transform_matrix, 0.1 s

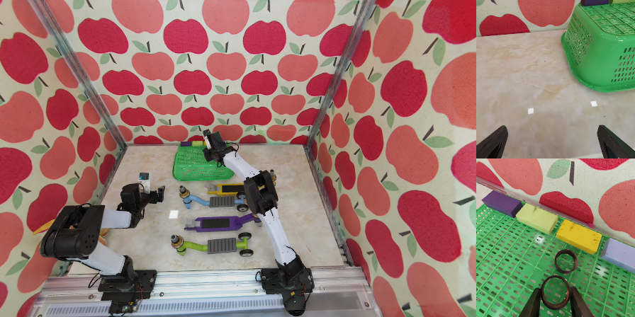R 566 32 121, 67 39 -63, 50 -86 0, 27. L 383 292 63, 89 -8 -45, -10 -100 -2, 89. Camera -142 -90 879, 66 -3 -75, -2 -100 2
right matrix: 0.548 0.502 0.669 0.566 0.320 -0.865 0.386 0.032 0.773 0.003 -0.634 0.121; gripper: 0.027
left matrix: 0.445 -0.096 0.891 0.383 -0.062 -0.995 -0.076 0.292 0.894 -0.022 -0.448 0.063; gripper: 0.089

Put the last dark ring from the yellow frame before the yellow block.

right matrix: 0.559 0.504 0.658 0.563 0.325 -0.864 0.386 0.033 0.763 -0.002 -0.647 0.114; gripper: 0.017
left matrix: 0.444 -0.096 0.891 0.383 -0.062 -0.995 -0.077 0.292 0.894 -0.021 -0.448 0.064
